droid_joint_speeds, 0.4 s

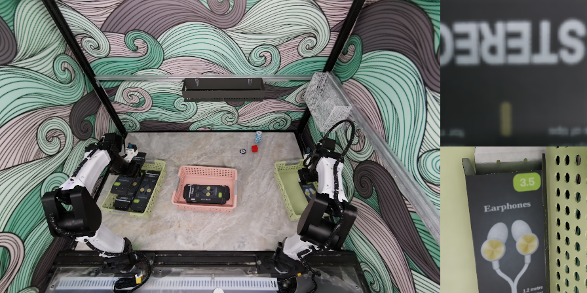R joints -25 90 75 -58 9 -32, 298 -475 153, 21 -26 -94, 6 -96 28, 83. L joints 10 94 78 -63 3 17, 335 352 140, 21 -1 -98, -14 -99 -2, 70. Camera -133 -66 883, 65 1 -76, 0 -100 -1

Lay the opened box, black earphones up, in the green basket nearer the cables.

[-0.01, 0.00, 0.00, 0.00, 0.01, 0.00, 0.10, -0.01, 0.00, 0.00, 0.00, 0.00, 0.00, 0.30]
